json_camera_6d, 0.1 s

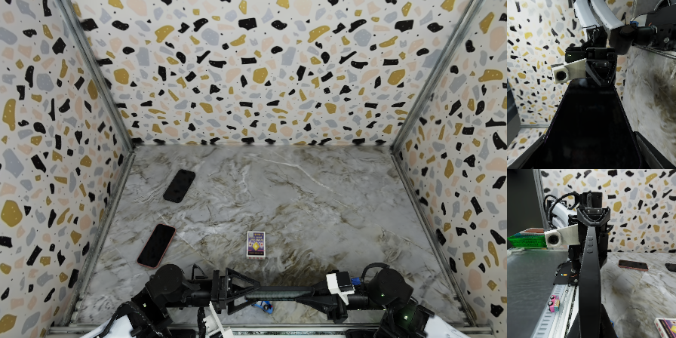R 110 292 645, -100 -1 -2, -1 -76 65, 10. L 1 274 629, 100 -1 2, -1 65 76, 74. Camera 889, 1 -65 -76
{"right": {"position": [0.110, 0.292, 0.645], "rotation": [0.020, -0.649, -0.760, -0.005, -0.760, 0.649], "gripper": 0.010}, "left": {"position": [0.001, 0.274, 0.629], "rotation": [0.016, 0.759, -0.651, -0.009, 0.652, 0.759], "gripper": 0.074}}

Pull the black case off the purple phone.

{"right": {"position": [0.109, 0.291, 0.645], "rotation": [0.020, -0.649, -0.760, -0.003, -0.760, 0.649], "gripper": 0.000}, "left": {"position": [0.001, 0.274, 0.629], "rotation": [0.017, 0.759, -0.651, -0.009, 0.651, 0.759], "gripper": 0.040}}
